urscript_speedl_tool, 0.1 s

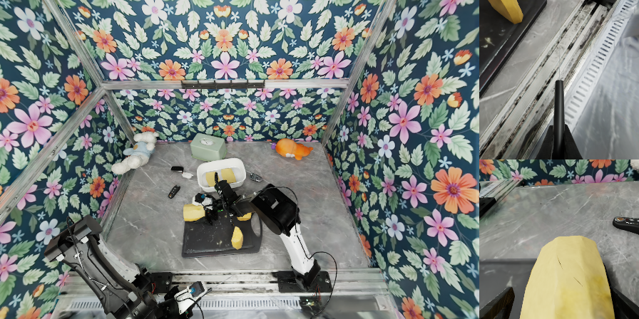R -199 849 377, -91 40 -13, -11 7 99, 92. L -148 797 53, 57 76 33, 51 -1 -86, 9. Camera 889, 0 78 63, 100 1 0

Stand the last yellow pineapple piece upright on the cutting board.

speedl(in_tool([0.000, 0.000, 0.000, 0.00, 0.00, 0.00]), a=5) # right
rq_move(0) # right
speedl(in_tool([0.000, 0.000, 0.000, 0.00, 0.00, 0.00]), a=5) # left
rq_move(254) # left
